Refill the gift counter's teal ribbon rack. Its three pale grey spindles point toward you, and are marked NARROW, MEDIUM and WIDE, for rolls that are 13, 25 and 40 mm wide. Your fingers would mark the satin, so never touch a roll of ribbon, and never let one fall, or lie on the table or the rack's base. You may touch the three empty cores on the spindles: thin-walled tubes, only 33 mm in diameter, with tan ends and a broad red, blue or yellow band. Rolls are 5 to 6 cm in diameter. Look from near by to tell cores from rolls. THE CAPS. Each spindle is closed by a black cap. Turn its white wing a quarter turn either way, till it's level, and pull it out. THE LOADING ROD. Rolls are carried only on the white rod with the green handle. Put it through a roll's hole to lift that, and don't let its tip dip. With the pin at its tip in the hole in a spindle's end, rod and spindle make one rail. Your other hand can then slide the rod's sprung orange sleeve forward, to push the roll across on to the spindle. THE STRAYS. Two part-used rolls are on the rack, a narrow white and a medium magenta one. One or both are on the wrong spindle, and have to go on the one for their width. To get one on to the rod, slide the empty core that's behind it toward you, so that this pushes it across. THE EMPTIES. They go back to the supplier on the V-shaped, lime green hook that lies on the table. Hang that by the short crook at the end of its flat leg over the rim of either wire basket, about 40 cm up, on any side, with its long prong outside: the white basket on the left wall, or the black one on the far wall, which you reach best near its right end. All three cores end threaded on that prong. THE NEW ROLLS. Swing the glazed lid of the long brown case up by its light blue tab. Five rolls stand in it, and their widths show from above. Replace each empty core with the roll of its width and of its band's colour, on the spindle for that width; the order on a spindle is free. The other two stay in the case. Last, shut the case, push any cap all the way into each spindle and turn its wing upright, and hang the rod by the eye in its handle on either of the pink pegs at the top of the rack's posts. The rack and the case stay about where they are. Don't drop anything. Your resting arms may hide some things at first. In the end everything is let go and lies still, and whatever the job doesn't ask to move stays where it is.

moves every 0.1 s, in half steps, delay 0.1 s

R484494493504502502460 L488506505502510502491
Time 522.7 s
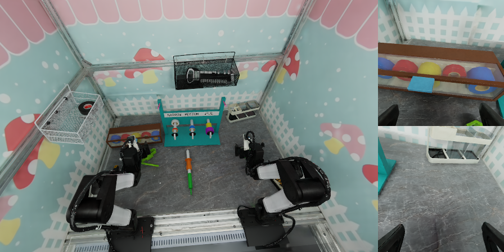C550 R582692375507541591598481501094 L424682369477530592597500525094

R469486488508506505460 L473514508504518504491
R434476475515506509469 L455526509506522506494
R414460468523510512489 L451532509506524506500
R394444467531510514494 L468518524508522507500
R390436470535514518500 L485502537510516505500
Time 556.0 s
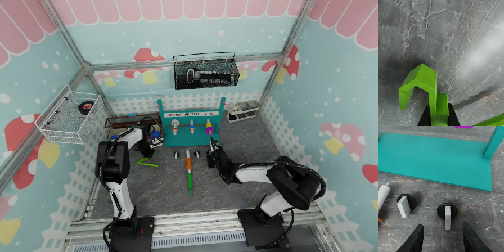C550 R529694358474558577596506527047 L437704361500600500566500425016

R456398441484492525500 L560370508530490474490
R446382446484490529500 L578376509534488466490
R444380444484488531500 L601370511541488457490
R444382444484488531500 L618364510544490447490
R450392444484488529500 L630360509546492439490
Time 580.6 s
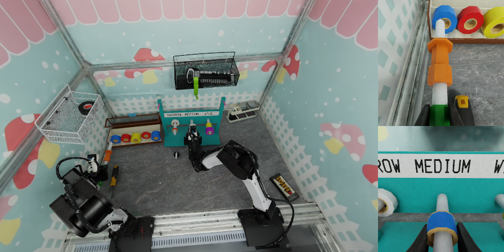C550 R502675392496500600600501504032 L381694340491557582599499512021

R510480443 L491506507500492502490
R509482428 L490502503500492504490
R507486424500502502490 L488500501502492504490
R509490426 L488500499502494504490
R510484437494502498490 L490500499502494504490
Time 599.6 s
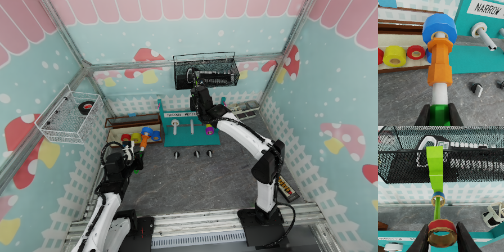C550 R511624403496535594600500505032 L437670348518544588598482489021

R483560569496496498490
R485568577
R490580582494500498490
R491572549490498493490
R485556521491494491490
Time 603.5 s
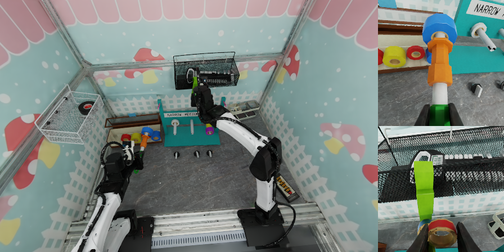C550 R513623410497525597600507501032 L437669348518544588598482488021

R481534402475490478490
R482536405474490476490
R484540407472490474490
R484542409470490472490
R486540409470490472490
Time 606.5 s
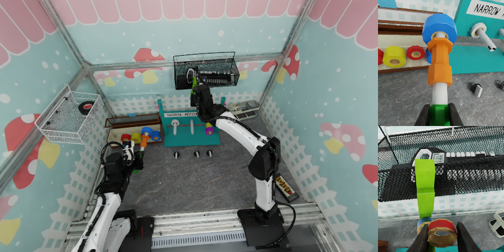C550 R512623410496527596600508502032 L437669348518544588598482488021

R504446506511504509490
R506446506515504511490
R506444504517506511490
R506444504517506511490
R508444505517506511490
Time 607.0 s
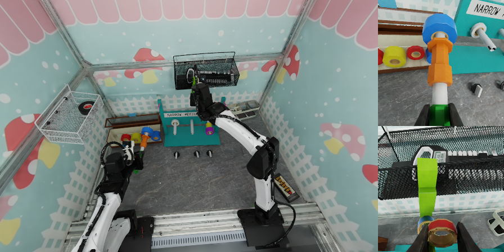C550 R512623410496530595600506502032 L437669348518544588598482488021

R506444504517506513490
R506444506517504513490
R506446506517504513490
R509450509515506511490
R511456509515506511490
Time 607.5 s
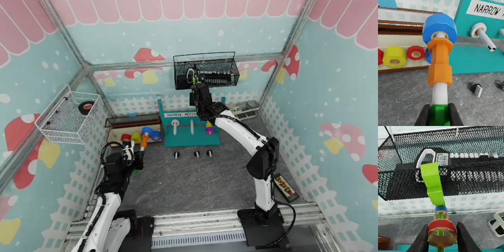C550 R510622410495529596600506503032 L437669348518544588598482488021

R511462509513506511490
R512476507510506507490
R512484505506504504490
R510490503
R506494500
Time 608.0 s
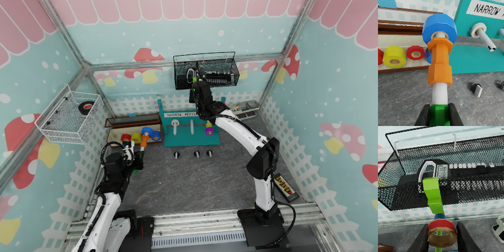C550 R510617411495523597599510502032 L437669348518544588598482488021

R506498498
R504500498
R504500498
R504500498
R504500498
R504500498
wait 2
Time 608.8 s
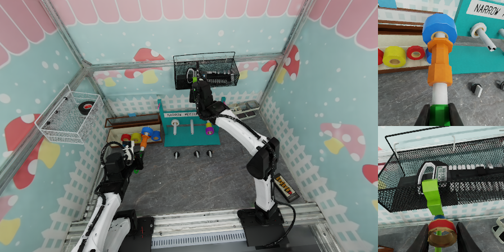C550 R511617411496523597599511502032 L437669348518544588598482488021

hold
R500496496
R500496496
R500494496
R499496482494502504490
R496500466486502505490
R491492453481504509490
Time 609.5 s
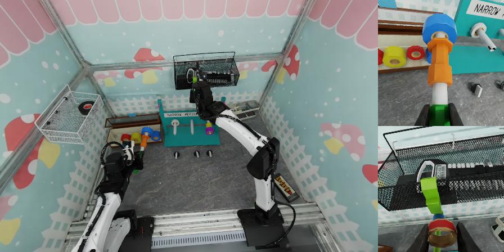C550 R511618411496525597599510501032 L437669348518544588598482488021

R488480445481504513490
R484468439489502515490
R490474441491502513490
R495504452493502508490
R497524462496502506490
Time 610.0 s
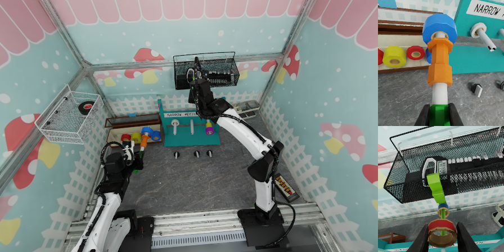C550 R510613401495531595598518499032 L437669348518544588598482488021

R496544472
R489548483498500502490
R484544501
R481538513502500502490
R483522519
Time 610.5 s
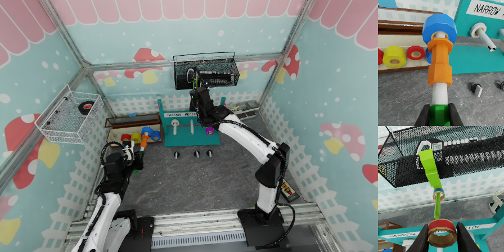C550 R511621397496535593599516498032 L437669348518544588598482488021

R485514521
R486518523
R484526523
R485530521
R485532519
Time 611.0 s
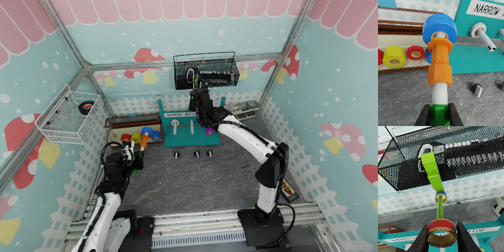C550 R510621398495532595598519498032 L437669348518544588598482488021

R483536517494498496490
R481536515494498496490
R481536515494498496490
R483530513494498498490
R489514507
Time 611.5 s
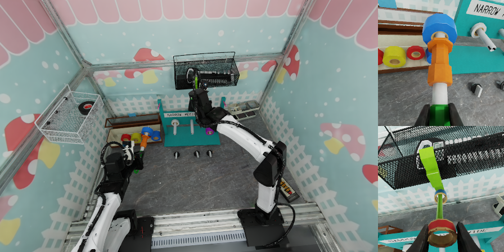C550 R509625400496534594598518498032 L437669348518544588598482488021

R496494502
R500486498
R502490498
hold
hold
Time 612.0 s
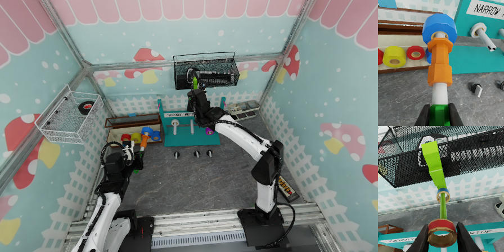C550 R508626401495534594598518499032 L437669348518544588598482488021

hold
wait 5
R500498502
R502500506
R501502510
R501504512
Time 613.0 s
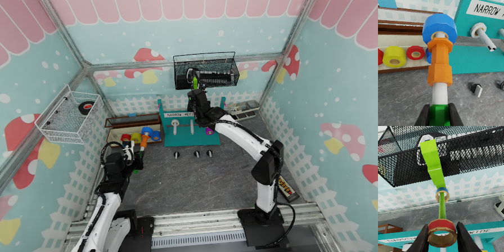C550 R508626401495535594598518498032 L437669348518544588598482488021

R499506512
R497508514
R495508512
R493508510
R491508509
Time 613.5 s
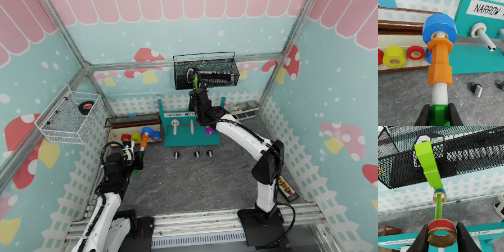C550 R510626402496535593598518498032 L437669348518544588598482488021

R489508507
R491508507
R491508507
R491508507
R493508508
R496504504
hold
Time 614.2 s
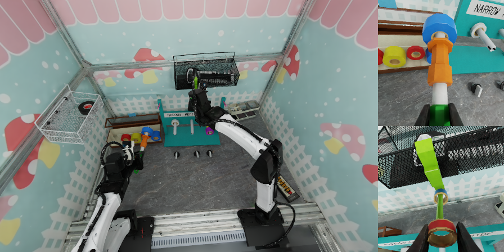C550 R509627403495535594598518498032 L437669348518544588598482488021

R500494500
R500494500
R500496498
hold
hold
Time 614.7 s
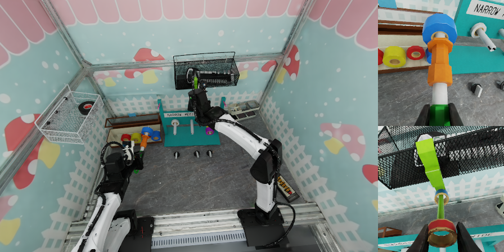C550 R509627403495535594598518498032 L437669348518544588598482488021

hold
R500502504
R499504508500498498490
R499506514
R499510520
R498518532
R497524540
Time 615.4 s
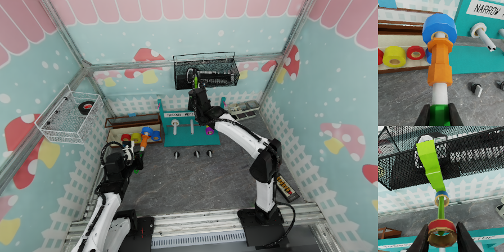C550 R509627405495534594598518499032 L437669348518544588598482488021

R495528546
R497528546
R495524542
R496520536
R496510524
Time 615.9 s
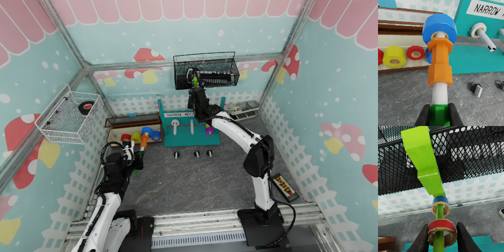C550 R509632413495535594599517499032 L437669348518544588598482488021

R497506514
R500502506
R500502504
R500502504
R500504504
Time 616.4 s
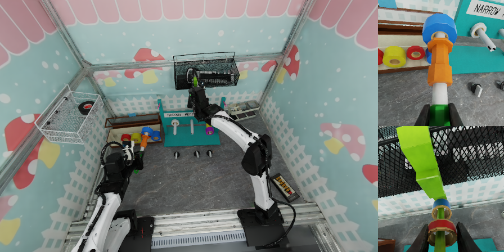C550 R508633415495535594598518499032 L437669348518544588598482488021

R502504504
R502504504
R500504502
hold
hold
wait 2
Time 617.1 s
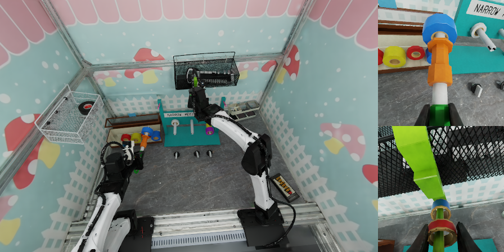C550 R508634415495535594598517499032 L437669348518544588598482488021

hold
R498500500500500500521 L509498491496498498490
R500500500500502500521 L517494481490494495490
R500500500500502500514 L532480466486490495490
L541464459486486493490
L549450451486484493490
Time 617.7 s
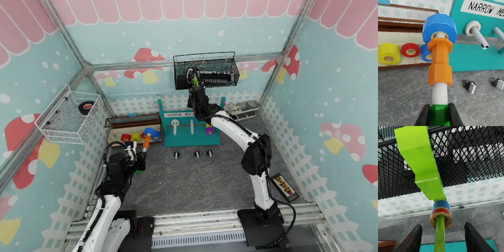C550 R508633415495534594598518499052 L442667345520545587597480488021

L550448445484478493490
L548454445482476493490
L542460449482474493490
L537470456482470493490
L539476463484466495490
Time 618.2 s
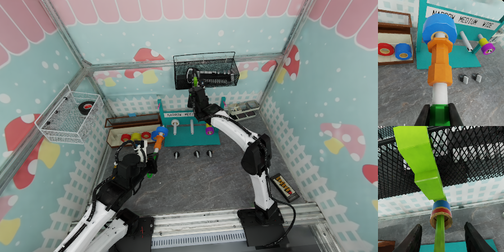C550 R508633415495534594598518499052 L462652335527546584595472485021

L550480467488466495490
L558486472490466495490
R506482476502500500500 L566494476494466494490
R509464457504500502500 L571498483498466494490
R512462437 L575504491503468490490
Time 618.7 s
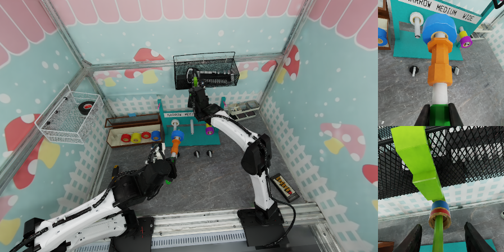C550 R509634415496535594599517498052 L485648326529552580593464489021

R510446418504500506500 L578510497507470490490
R510438406503498510500 L582520506511472489490
R514446405499496512500 L585522512513474487490
R533484400487492515500 L585530522517476485490
R545518397475488516500 L582536528519478483490
